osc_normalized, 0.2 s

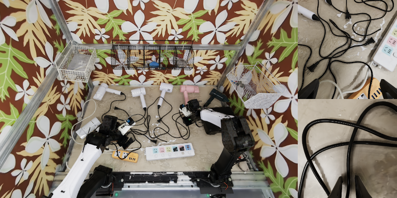R 369 -207 14, 28 15 -95, 47 -88 0, 22. L 210 181 155, 39 -48 -78, -77 -64 1, 95. Camera -108 68 887, 62 -1 -78, -1 -100 0

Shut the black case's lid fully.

[0.003, -0.001, -0.001, 0.000, 0.000, 0.000, 0.54, 0.000, 0.000, 0.000, 0.000, 0.000, 0.000, -1.00]
